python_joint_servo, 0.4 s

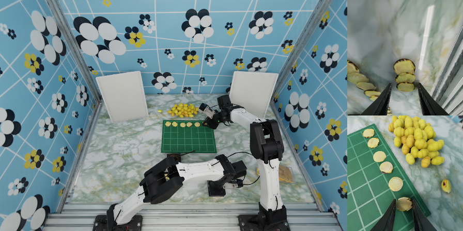R joints 13 132 100 -30 -26 -39, 513 -116 29, 32 52 -79, 84 -54 -1, 31. L joints -71 131 105 -63 -1 18, 142 -111 13, 0 1 -100, -100 -1 0, 51. Camera -114 62 882, 62 1 -78, 0 -100 -1
right.servo_j([0.221, 2.307, 1.743, -0.515, -0.460, -0.674])
right.gripper.move(0.031)
left.servo_j([-1.247, 2.295, 1.829, -1.100, -0.013, 0.310])
left.gripper.move(0.051)

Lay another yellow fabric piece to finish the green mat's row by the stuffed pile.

right.servo_j([0.221, 2.307, 1.747, -0.519, -0.460, -0.674])
right.gripper.move(0.045)
left.servo_j([-1.247, 2.293, 1.827, -1.106, -0.010, 0.309])
left.gripper.move(0.023)
